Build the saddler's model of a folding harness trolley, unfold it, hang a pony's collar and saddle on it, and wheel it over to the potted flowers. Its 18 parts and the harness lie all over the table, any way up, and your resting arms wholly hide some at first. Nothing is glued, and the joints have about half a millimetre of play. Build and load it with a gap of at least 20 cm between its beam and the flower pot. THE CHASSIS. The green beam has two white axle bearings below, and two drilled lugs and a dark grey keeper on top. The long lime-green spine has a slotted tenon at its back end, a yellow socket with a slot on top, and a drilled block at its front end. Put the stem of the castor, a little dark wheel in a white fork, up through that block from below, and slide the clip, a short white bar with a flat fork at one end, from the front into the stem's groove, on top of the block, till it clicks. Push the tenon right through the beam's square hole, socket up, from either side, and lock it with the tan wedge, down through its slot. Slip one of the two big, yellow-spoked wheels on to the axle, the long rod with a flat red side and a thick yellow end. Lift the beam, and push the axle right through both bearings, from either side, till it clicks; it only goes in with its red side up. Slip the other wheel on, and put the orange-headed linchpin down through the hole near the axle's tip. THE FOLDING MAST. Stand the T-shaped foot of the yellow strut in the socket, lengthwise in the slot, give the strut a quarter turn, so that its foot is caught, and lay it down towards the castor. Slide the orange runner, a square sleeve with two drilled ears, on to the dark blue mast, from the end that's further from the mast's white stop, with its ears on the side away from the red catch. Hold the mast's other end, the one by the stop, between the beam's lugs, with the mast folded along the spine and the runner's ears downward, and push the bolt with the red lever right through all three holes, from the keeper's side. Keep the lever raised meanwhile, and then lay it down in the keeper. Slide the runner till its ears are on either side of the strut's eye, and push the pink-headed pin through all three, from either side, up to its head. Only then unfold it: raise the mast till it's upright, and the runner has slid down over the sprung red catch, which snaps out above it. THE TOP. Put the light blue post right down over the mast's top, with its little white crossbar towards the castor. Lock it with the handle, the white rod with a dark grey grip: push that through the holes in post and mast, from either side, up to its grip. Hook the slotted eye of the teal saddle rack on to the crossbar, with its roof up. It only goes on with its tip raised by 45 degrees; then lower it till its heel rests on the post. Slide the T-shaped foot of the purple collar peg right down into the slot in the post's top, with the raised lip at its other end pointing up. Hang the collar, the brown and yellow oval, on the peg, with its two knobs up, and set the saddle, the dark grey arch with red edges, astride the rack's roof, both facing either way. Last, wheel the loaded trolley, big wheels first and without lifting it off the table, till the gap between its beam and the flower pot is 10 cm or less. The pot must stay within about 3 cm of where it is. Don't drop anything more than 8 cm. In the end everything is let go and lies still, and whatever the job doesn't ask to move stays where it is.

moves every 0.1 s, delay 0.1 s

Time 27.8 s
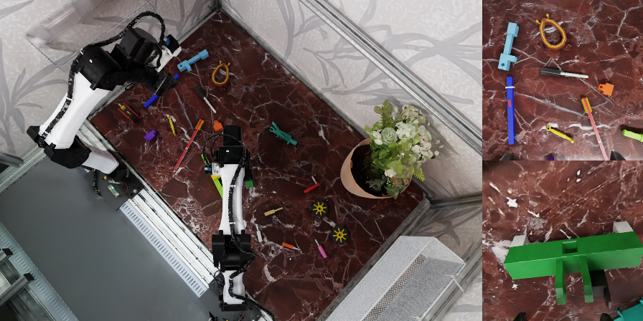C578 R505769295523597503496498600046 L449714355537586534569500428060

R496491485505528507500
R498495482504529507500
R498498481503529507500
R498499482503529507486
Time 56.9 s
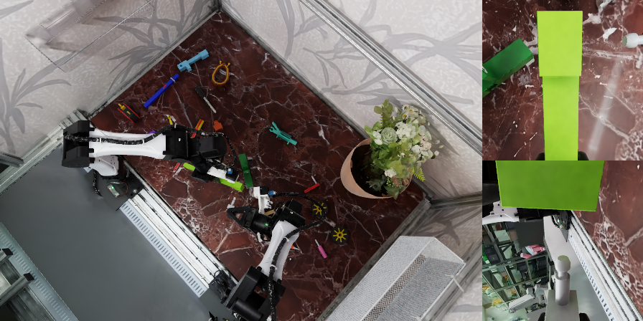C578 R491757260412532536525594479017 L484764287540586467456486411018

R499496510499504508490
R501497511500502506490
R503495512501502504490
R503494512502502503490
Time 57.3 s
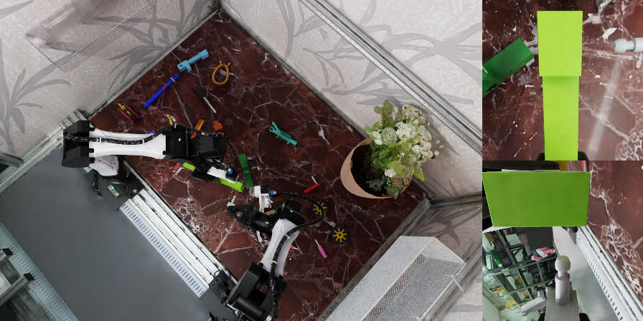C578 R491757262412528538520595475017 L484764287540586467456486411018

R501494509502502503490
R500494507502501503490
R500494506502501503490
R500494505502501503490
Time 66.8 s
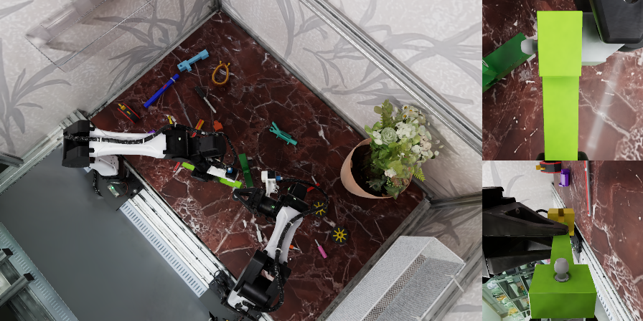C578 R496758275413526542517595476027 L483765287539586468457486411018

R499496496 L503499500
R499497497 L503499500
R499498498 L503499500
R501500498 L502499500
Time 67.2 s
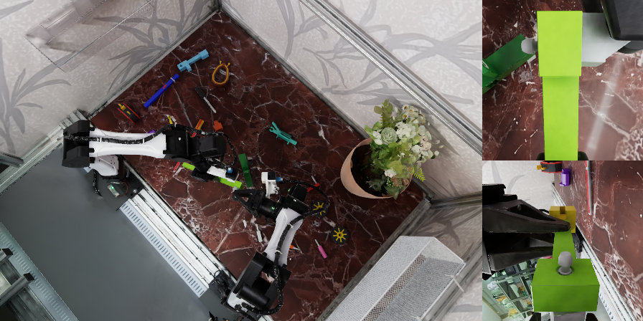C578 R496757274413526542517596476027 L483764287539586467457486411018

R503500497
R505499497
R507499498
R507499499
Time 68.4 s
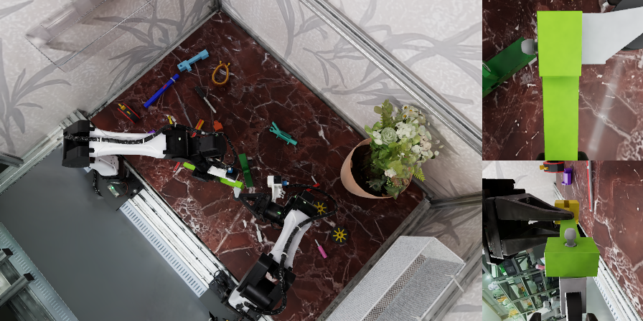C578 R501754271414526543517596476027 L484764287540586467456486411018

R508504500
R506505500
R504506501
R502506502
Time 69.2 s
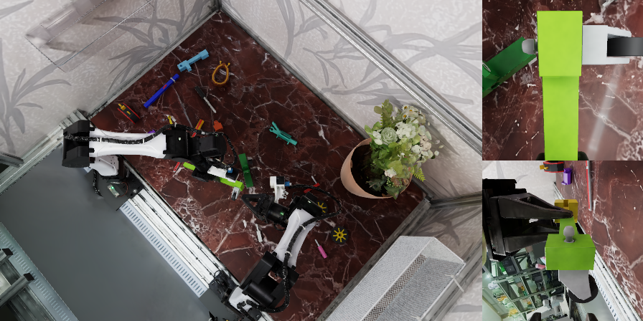C578 R503754270413526543517596476027 L484764287540586467456486411018

R501503501
hold
hold
hold
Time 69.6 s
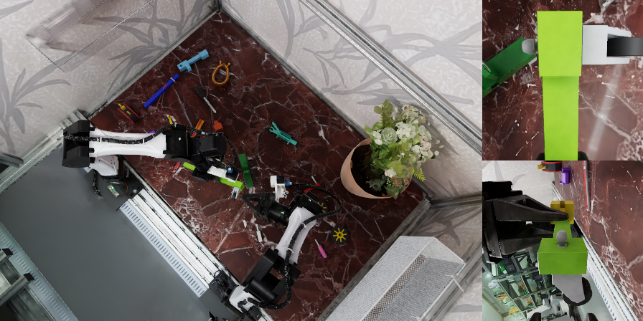C578 R503755270413526542517595476027 L484764287540586467456486411018

hold
L500495507500498500490
L501489514500495500490
R502499498501498496500 L501490528500492500490
R504497496501496493500 L502491541500489499490
R504496496501496493500 L502494536500490499490
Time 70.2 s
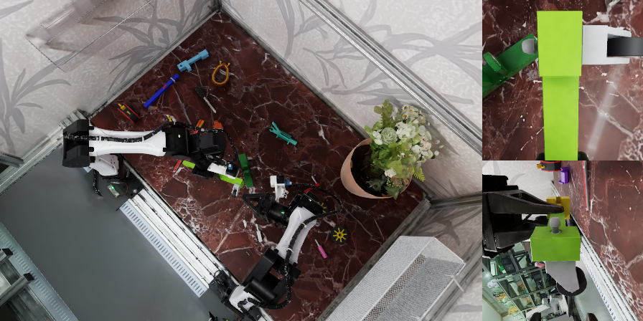C578 R503755270413528541519595476027 L484763292541586469460486409018

R506498491501493489500 L500499529500492499490
R507500485501491485500 L500503523500493499490
R509502480502488481509 L500503516500495499490
R509504477503487478509 L500503511500496499490
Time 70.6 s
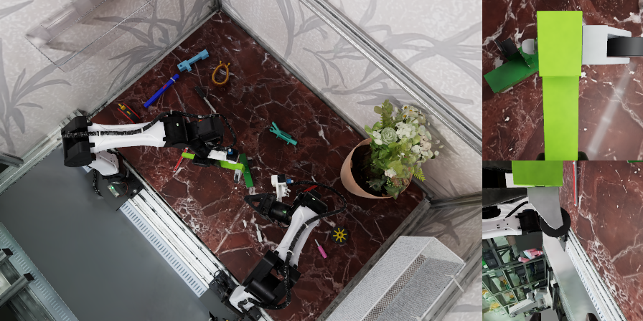C578 R505755269414537535530593478028 L484763301543586473469487406018

R508504474504486476506 L500503505
R508504473505486475500 L500502503
R509506473505487474500 L500502503
R510511473504487474500 L500501502
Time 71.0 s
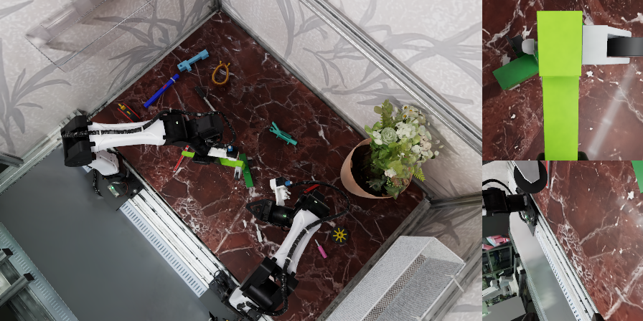C578 R508757262419553525551585486035 L484764302544586474470487406018

R509516473504487474500 L500501502
R509518474504487473500 L500500502
R510519475505487473500 L500499502
R511518477505488472500 L500498501
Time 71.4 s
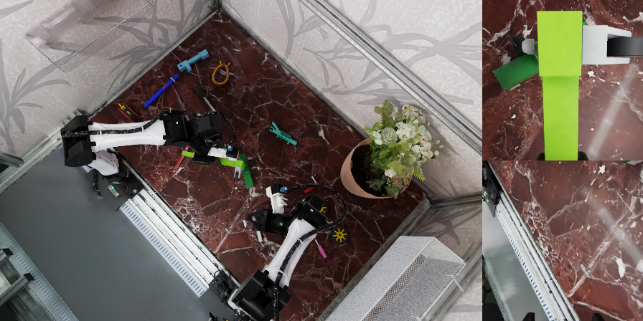C578 R510761254431570517570571495035 L484765303544586474470487405018

R512519479505488472500
R512520480505489471500
R512521481505489471500
R513521483505490471500
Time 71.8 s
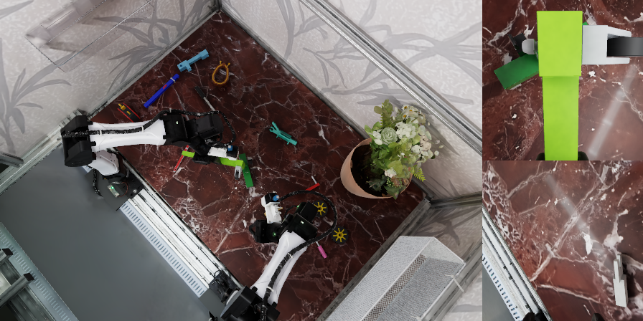C578 R512766246448585511585552505035 L484765303544586474471487405018

R514520486505491472500
R514518490505492474500
R513514494505494477500
R512512498505495480500
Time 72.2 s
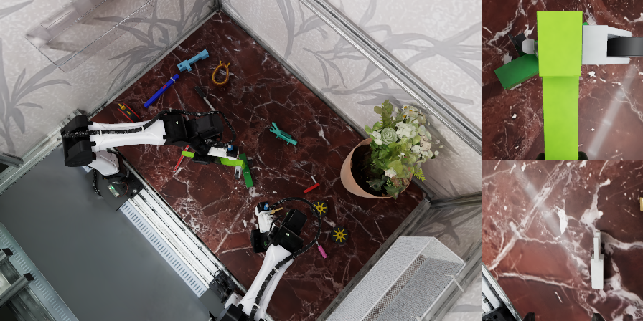C578 R513772239468594508594531514035 L484765303544586474471486405018

R510510500505496482500
R509509500505497484500
R508508500505498484500
R507505502505499487500
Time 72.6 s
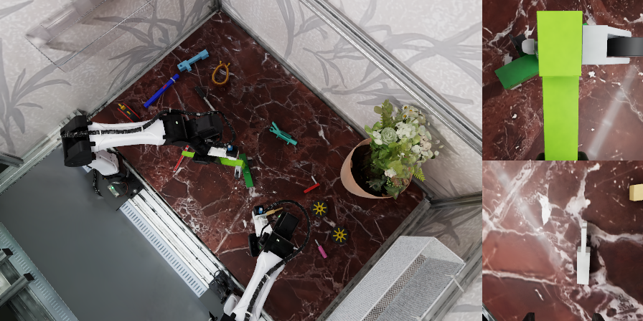C578 R515776237481598508597517519035 L484764303545586474471487405018

R507505504505499487500
R507506505505499486500
R505505504505500489500
R505502505505501492500
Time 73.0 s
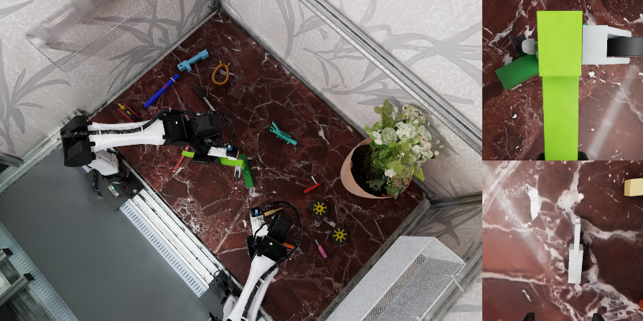C578 R515778236491599508597507523035 L484764303545586474471487405018

R506500506505502494500
R504500506504502495500
R503500506504502496500
R502500505504502497500
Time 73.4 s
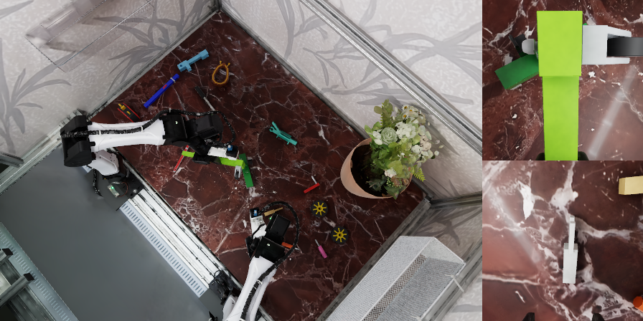C578 R516778236495599509597503524035 L484764303545586474471487405018

R501499504504502498500
R501499503503501498500
R500500502
hold
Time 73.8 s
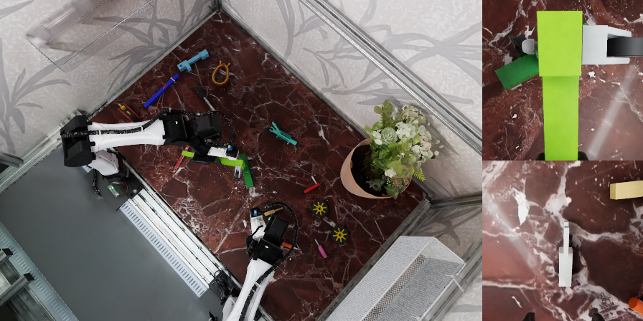C578 R516778237497599512598500522035 L484764303545586474471487405018

hold
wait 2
R500504500
R501508501
R501511502
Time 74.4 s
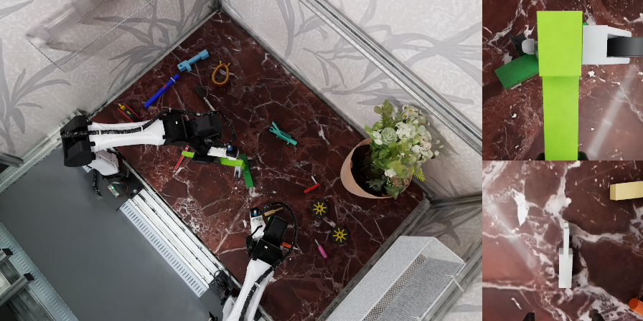C578 R516779237498599512598500522035 L484764303545586474471487405018

R501513503
R501514504
R501514504
R501514504
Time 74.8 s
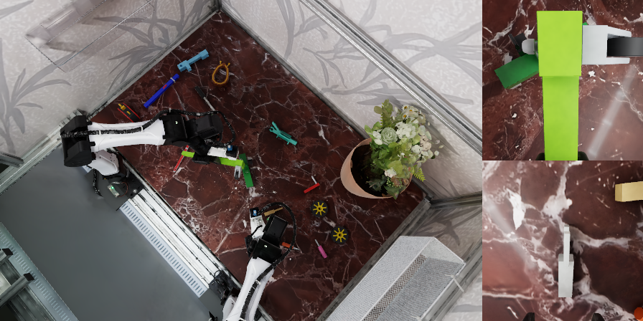C578 R516782237498599512598500522035 L484764303545586474471487405018

R501514504
R501514504
R501514504
R501514504
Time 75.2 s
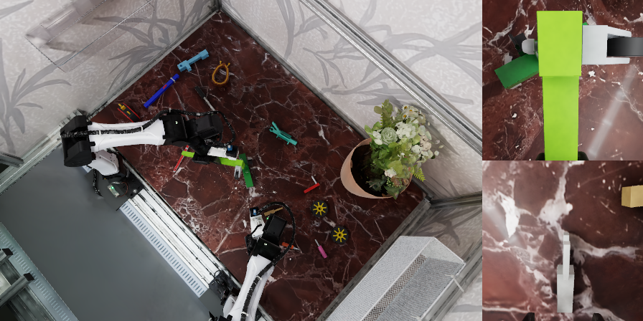C578 R516786238498599512598500522035 L484764303545586474471487405018

R501513503
R501510503
R500509503
R500510503
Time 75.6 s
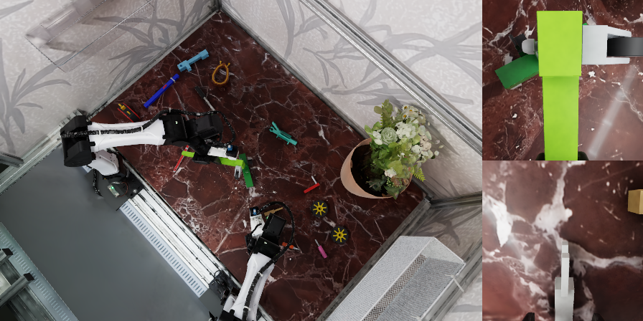C578 R517789238498599512598499522035 L484764303545586474471487405018

R500509501
R500509500
R500508501
R500507500
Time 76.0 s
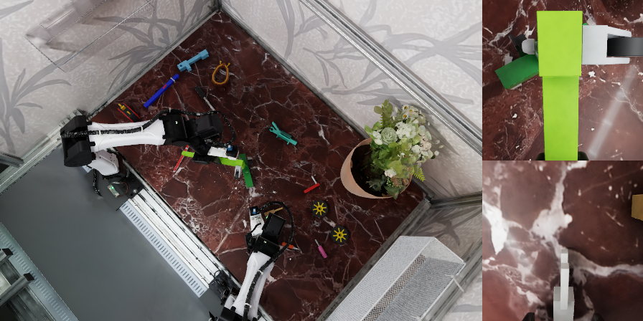C578 R517790239498599513597499522035 L484764303545586474471487405018

R500506500
R500504500
R500504499
R500504499
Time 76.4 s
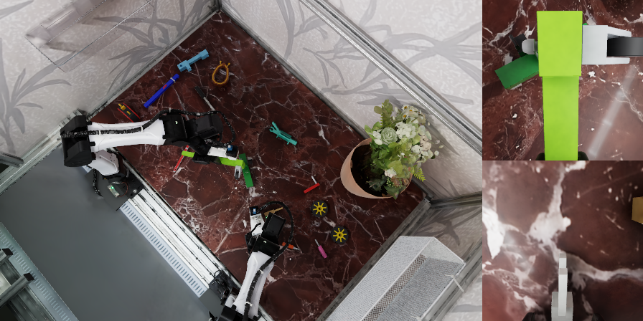C578 R517791239498599513597499522035 L484764303545586474471487405018

R499504499
R499503499
hold
hold
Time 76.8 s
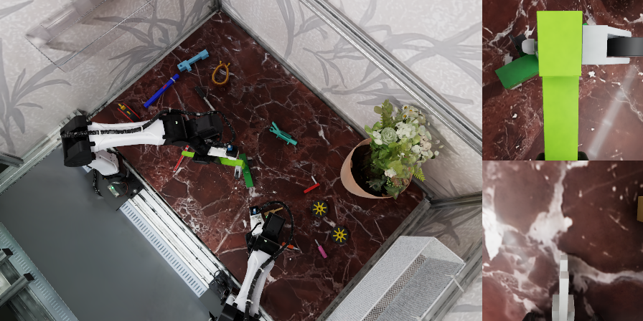C578 R517792239498599512598500522035 L484764303545586474471487405018

hold
R500500500499500501465
R500500500499500501465
R500499500500500500485
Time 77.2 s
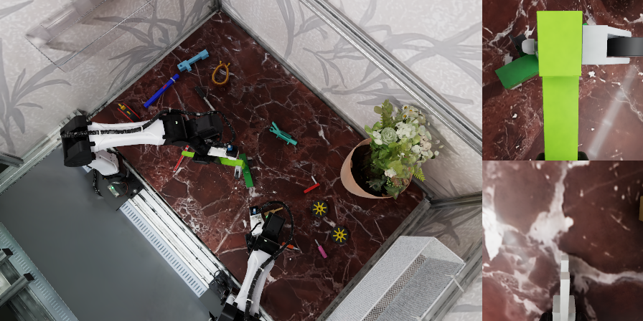C578 R517792239497599512597500522013 L484764303545586474471487405018

R501499501500500500490
R501499501500500500490
R501499501500500500490
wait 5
R500496500 L500498500497498501490
R500493500 L500495500493495502490
R500489500 L500489499488491504490
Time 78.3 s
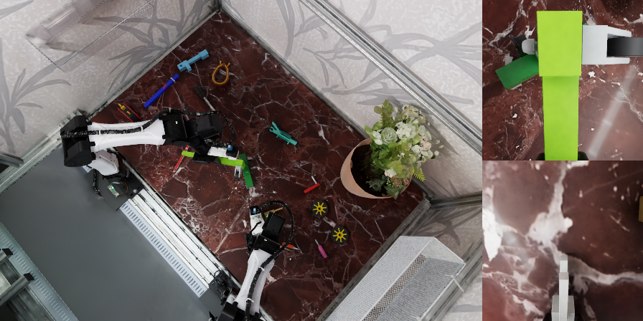C578 R517792239497599511598500522011 L484764303545586474472486405018

R500486500 L500486499483488505490
R500485499 L499484496479486507490
R500484499 L498485494477485508490
R499487498 L497486493475485510490
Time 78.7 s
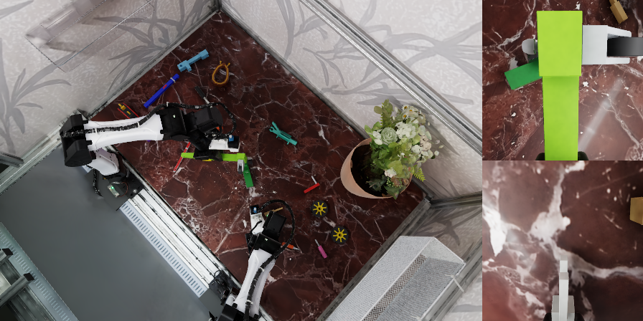C578 R517790239497599511598501522011 L485757304547583470483475405018

R499490499 L496487492474485511490
R499493498 L497487492474485512490
R500494499 L497487492473485513490
R500494500 L497487492473486513490
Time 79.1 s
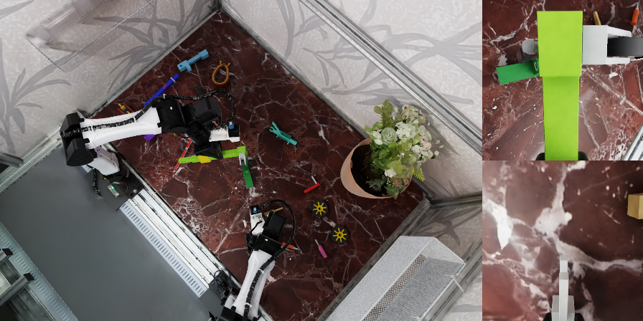C578 R516788239497599510598501522011 L485749304548579462499456410018

R501494501 L498487492473486513490
R501495501 L497487492473486514490
R500497501 L498486491473487514490
R500496502504500500490 L498485492472487514490
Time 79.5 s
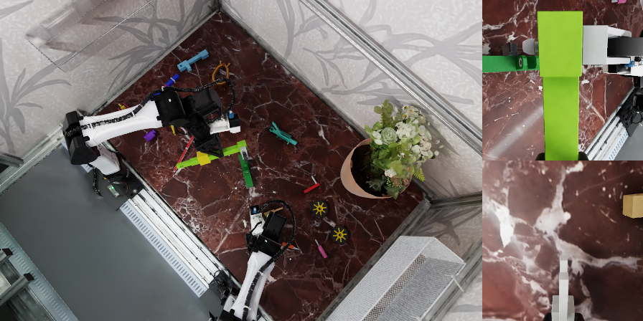C578 R517787239497599511598500522011 L486742303549574453516440422018

R501493503508500499490 L498485492472487515490
R497488512516499499490 L498486492472487515490
R493486519521498500490 L499486492472487516490
R489487527523497501490 L499486492472488516490
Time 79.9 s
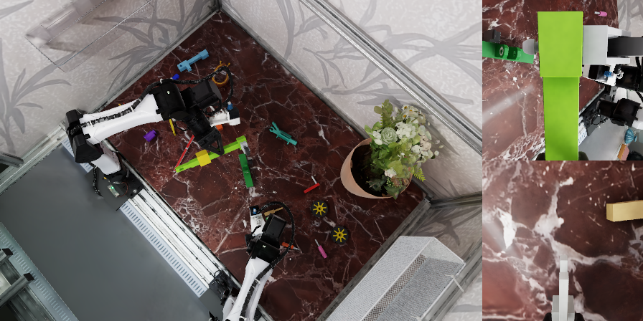C578 R517783241500598521597495522011 L486735303549567445532427439018

R488486535525496502490 L500485493471488516490
R486485541526495502490 L499485493471489516490
R485484545527494502490 L499485493471489516490
R484482549528494502490 L500486493471490517490
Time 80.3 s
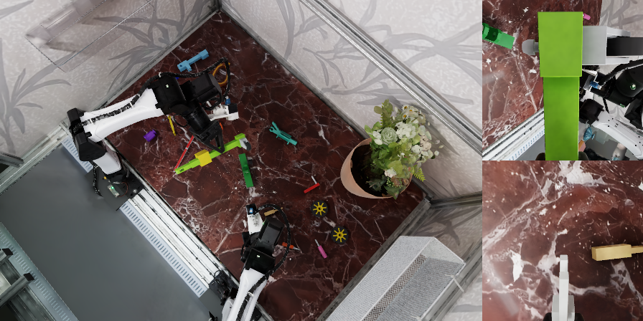C578 R514778249500591542597489524011 L486728302550560438546421460018

R485480551529494502490 L500486494471490517490
R489485539522496502490 L500492495477493514490
R489483540523495502490 L500493495476493514490
R488481542524494502490 L500491495475493514490
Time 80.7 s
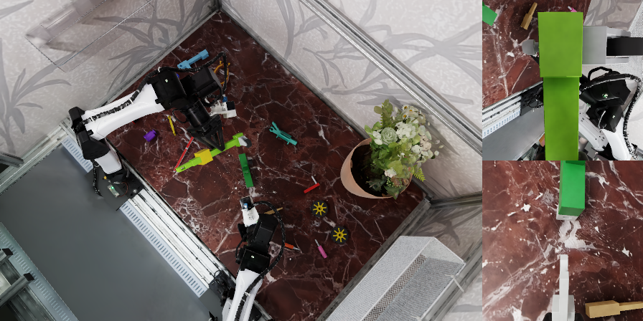C578 R511773260497579561595484526011 L486723301550553432557421480018

R489486535520494502490 L501494496479494512490
R488485538521494502490 L502493496478494513490
R487483541523493502490 L502492496476494514490
R487486534519494502490 L502494497479495512490
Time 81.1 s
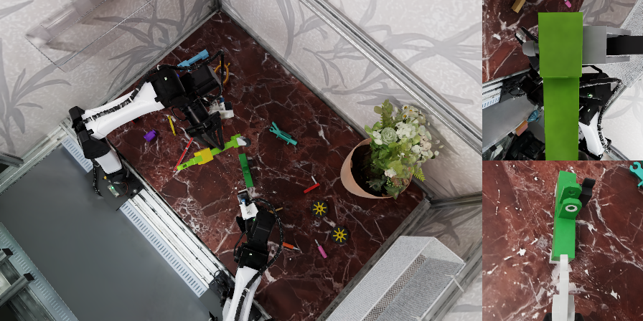C578 R509769270494567574594479527011 L486719300551548428565424496018

R487482537521492501490 L502495498477495513490
R487478541524491501490 L502494498475494514490
R488483533520492501490 L502496498478496512490
R486479535522492501490 L502497498477496513490
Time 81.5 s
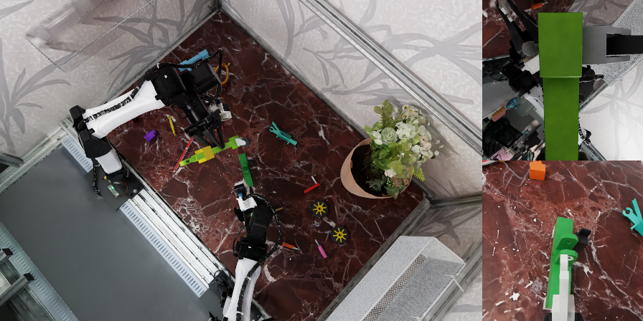C578 R506766280489555583592475529011 L486716300551541425571431511018

R485473538525490500490 L503498498476496513490
R483472543528488500490 L503500499476496514490
R483469545529487500490 L503503500477496513490
R483460545532487499490 L503507500482497510490
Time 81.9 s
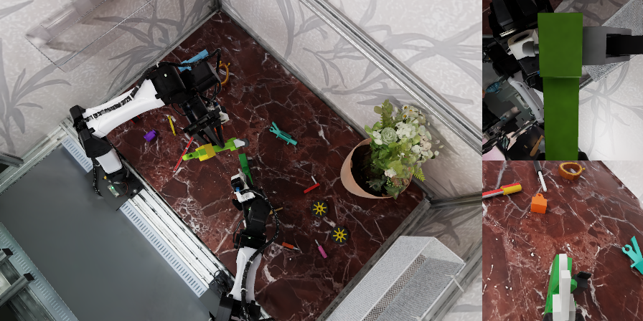C578 R503765290481541589590471532011 L486713299552534422576439524018

R484453543534486498490 L502508500486499508490
R486459530528489498490 L501505500489500505490
R489463523526489498490 L501503499491500503490
R490466518524490498490 L501503500491500503490
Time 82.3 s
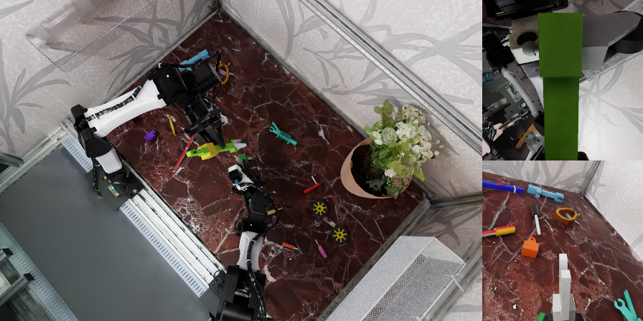C578 R501758302473521594587463533011 L487714299552532421578445529018

R491472517521491498490 L501504500492500503490
R493476511519491498490 L500503500493501502490
R494477507519491498490 L500503500495501502490
R495481504515493499490 L501504500497501502490
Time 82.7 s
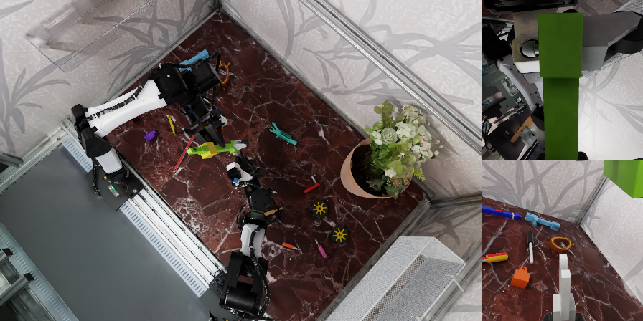C578 R499752307465506594583456534011 L487714299552528419579448532018

R496484501511495499490 L500504499
R499484499509497499490 L499503499
R500486499507498500490
R501486499506499500490
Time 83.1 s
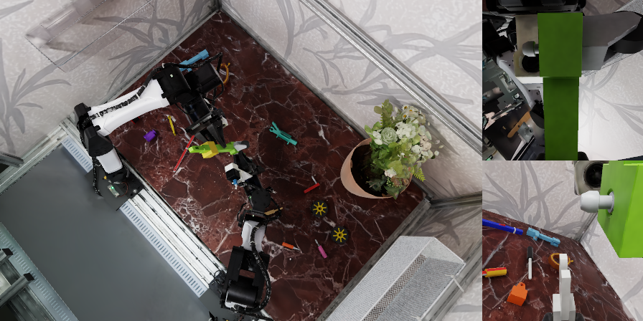C578 R497749308460499592581452535011 L487715299551527418580450533018

R502485499505500500490
R502483499505500500490
R502484499505500500490
R502486498504500500490
